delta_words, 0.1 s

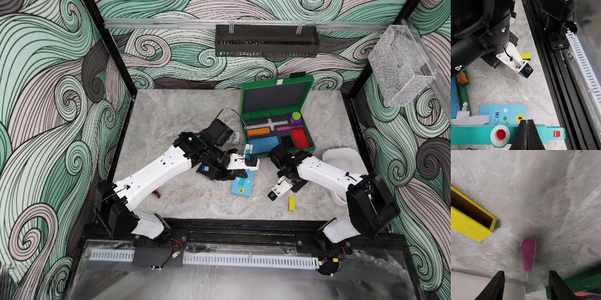R 262 905 378, 26 95 20, -62 1 78, 46. L 53 726 327, 69 71 -14, -23 4 -97, 0. Camera 956, -1 86 51, 100 1 0

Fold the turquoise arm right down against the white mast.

R close 1 L right 1 down 23 near 3 tipaway 0
